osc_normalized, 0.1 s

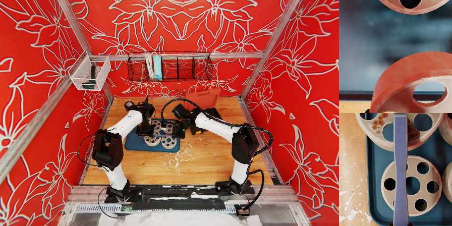R 282 14 131, 6 45 -89, 99 -16 -1, 12. L 305 179 99, 1 0 -100, -12 -99 0, 41. Camera -143 45 865, 64 -2 -77, -5 -100 -2

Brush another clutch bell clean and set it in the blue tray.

[0.007, -0.024, -0.002, 0.000, 0.000, 0.000, 1.00, 0.000, 0.000, 0.000, 0.000, 0.000, 0.000, 0.55]
